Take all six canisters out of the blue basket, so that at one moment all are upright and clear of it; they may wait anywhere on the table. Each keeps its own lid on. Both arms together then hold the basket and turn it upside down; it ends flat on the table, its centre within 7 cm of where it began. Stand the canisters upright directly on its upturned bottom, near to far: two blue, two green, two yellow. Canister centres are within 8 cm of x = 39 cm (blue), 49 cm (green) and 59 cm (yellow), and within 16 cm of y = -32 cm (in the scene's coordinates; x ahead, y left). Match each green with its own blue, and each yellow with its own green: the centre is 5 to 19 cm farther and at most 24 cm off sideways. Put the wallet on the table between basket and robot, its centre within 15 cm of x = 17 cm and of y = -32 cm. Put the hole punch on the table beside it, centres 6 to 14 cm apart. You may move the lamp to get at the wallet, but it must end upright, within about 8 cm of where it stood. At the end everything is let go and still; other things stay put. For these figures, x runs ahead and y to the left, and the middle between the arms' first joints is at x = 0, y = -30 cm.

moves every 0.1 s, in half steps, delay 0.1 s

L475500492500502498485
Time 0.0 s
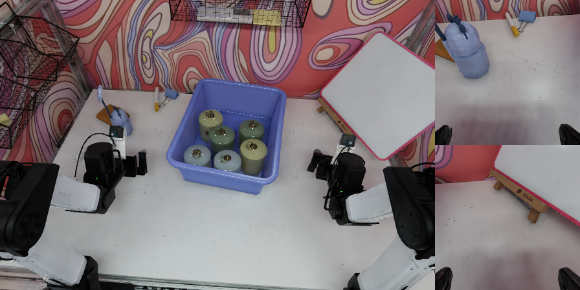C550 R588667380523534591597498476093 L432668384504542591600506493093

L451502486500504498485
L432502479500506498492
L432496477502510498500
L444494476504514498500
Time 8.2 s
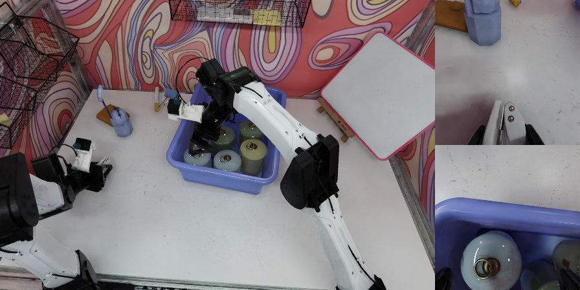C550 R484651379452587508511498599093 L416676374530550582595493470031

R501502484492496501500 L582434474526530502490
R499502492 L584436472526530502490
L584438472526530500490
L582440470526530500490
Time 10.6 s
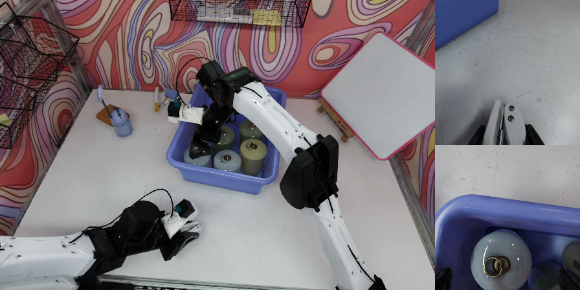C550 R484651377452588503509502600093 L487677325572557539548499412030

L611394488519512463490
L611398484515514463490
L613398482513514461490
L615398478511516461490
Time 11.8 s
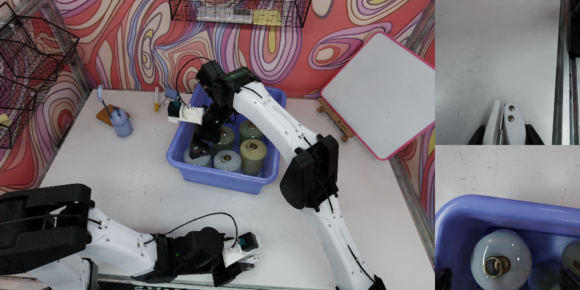C550 R484651377452588503509502600093 L522679306581556518521502402030

L560452498503504458490
L552452498503504460490
L540464495500504468490
L532474496500504472490
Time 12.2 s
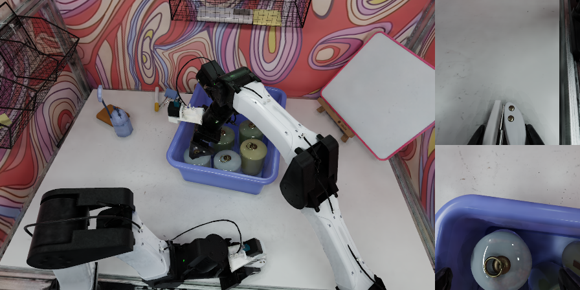C550 R484651377452588503509502600093 L526683306585550519520502402031

L526482494498504478490
L520486495497504482490
L514490493497504486490
L511496491495504490490
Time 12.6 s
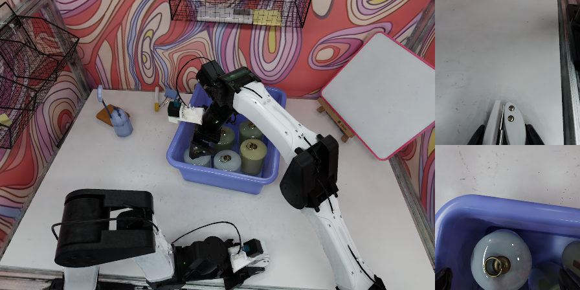C550 R484651377452588503509502600093 L528683307588544519520502402030

L509502491495504492490
L507508491496504494490
L505510492496504496490
L503510490494504500490
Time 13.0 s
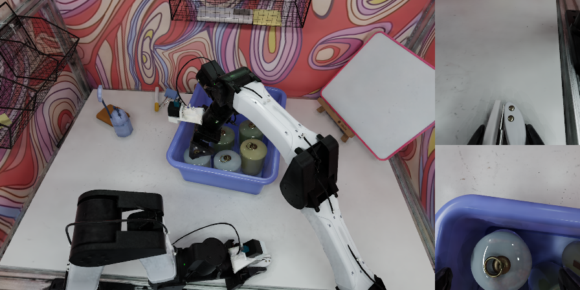C550 R484651377452588503509502600093 L530683307590540520521502402030

L501508490494506502490
L501508490494506502490
L499510490496506504490
L499510490496504504490
L499510490496504504490
L499510492496504504490
L499508492496504502490
R502524498499500492500 L499506492496504502490
R502548496499500486500 L499506492496504502490
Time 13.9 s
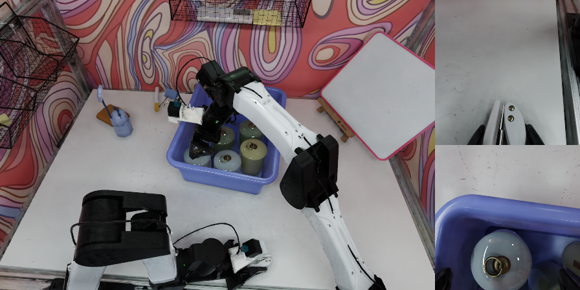C550 R484651377452588503509501600093 L530683307590539520521501402030

R504566494497502482500 L499506492498504502490
R503576492497500480500 L499506492498504502490
R500558494497500486500 L499506492498504502490
R500548498499500488500 L499506492498504502490
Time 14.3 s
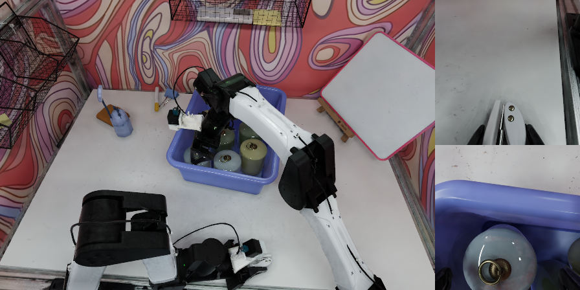C550 R485658376459591503510501600093 L530683307590539520521501402030

R502542500499500490500 L499506492498504502490
R502542498497500490500 L501506492498504502490
R502544494495500490500 L499506492498504502490
R502542494495500492500 L499506492498504502490
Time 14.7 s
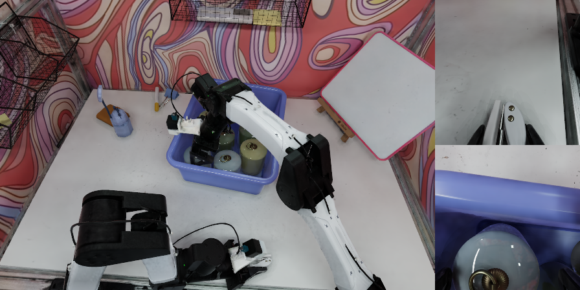C550 R485662377461592504510500600093 L530683307590539520521501402030

R502546496495500492500 L499506492498504502490
R502552498495500492500 L499506492498504502490
R502558498495500492500 L499506492498504502490
R502560498495500492500 L499506492498504502490
R504558500497500490500 L499506492498504502490
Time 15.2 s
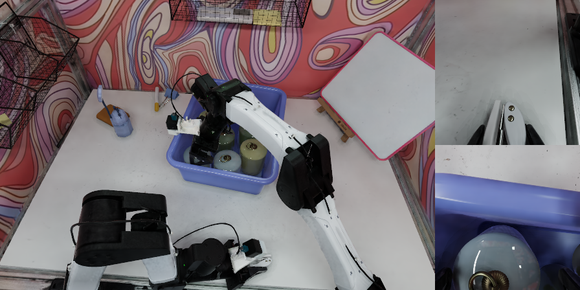C550 R484662377460592503510500600093 L530683307590539520521501402030

R506558500495500490500 L499506492498504502490
R506558500495500488500 L499506492498504502490
R506558500495500488500 L499506492498504502490
R506558500495502488500 L499506492498504502490
R506558500495502488500 L499506492498504502490
R506558500495500488500 L499506492498504502490
R508558499495500488500 L499506492498504502490
R506538498495500488500 L499506492498504502490
R506518498495502488500 L499506492498504502490
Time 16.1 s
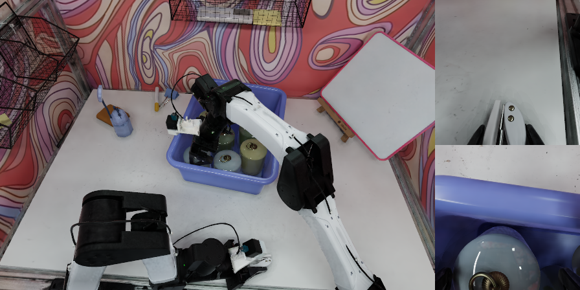C550 R484662377459591504509500600093 L530683307590539520521501402030

R508508493495502488500 L499506492498504502490
R509498487495500488500 L499506492498504502490
R511502487495500490500 L499506492498504502490
R511508487495500492500 L499506492498504502490
